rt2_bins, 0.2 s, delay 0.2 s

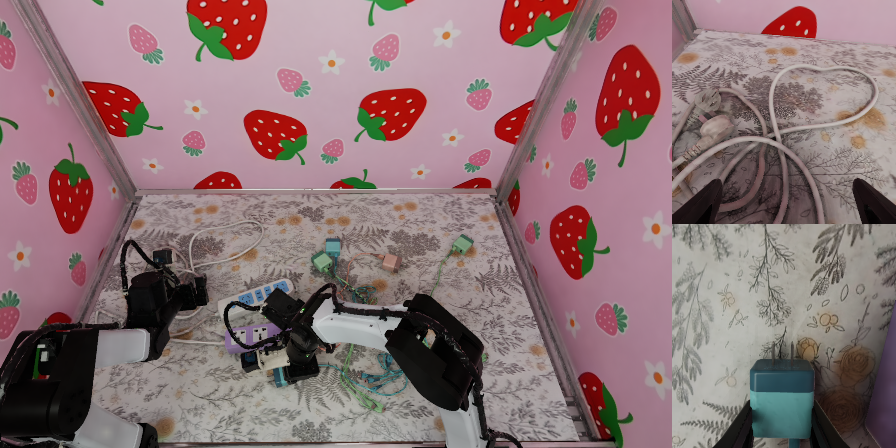R 181 45 26, -11 30 -95, 96 27 -2, 39. L 386 314 72, 88 3 -48, 6 -100 6, 95. Camera -126 -54 887, 65 0 -76, -1 -100 0

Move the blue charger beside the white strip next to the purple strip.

0 128 128 128 128 128 128 255 128 128 128 128 128 128 0
